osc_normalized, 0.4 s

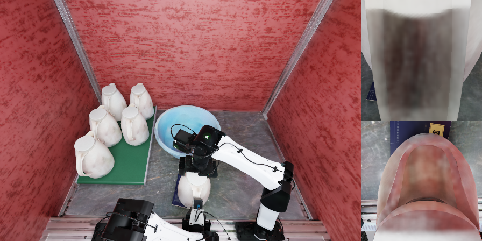R 165 -19 222, 0 2 -100, -7 -100 -2, 89. L 59 -17 112, 83 -5 -56, -7 -100 -1, 23. Camera -125 66 867, 67 -3 -74, -2 -100 3

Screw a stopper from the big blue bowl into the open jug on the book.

[-0.002, 0.004, 0.008, 0.031, 0.006, 0.005, -1.00, 0.000, 0.000, 0.000, 0.000, 0.000, 0.000, 1.00]
